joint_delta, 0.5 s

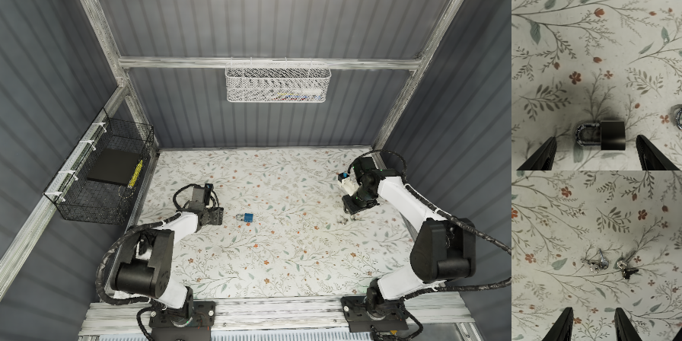R joints 3 88 67 -57 2 -16, 310 -290 120, 20 -1 -98, 32 -94 7, 39. L joints -10 86 39 -9 -2 -3, 344 247 48, 55 -7 -83, -13 -99 0, 77. Camera -151 86 890, 65 -2 -76, -3 -100 1

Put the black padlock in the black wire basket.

R500500500500500500501 L494562465592503502501
